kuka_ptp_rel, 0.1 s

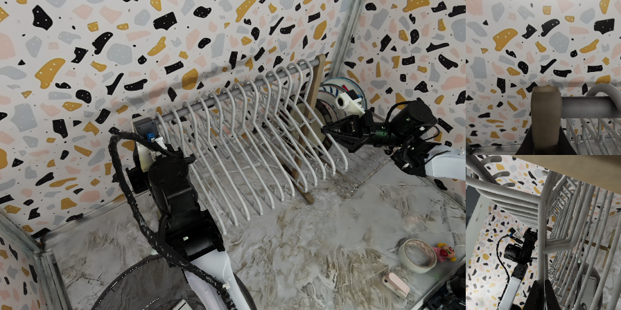R joints 4 95 61 46 -54 87, 432 -142 346, 52 84 14, 29 -2 -96, 6. L joints -7 105 99 5 -3 0, 569 250 416, 100 -7 -1, -7 -100 -1, 17. Camera 134 338 870, 52 -37 -77, -56 -83 1

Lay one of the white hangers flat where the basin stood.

R: PTP_REL {A1 0.00, A2 -0.50, A3 1.19, A4 -1.62, A5 -0.01, A6 -0.02}
R: GRIP(0.0)
L: GRIP(0.0)
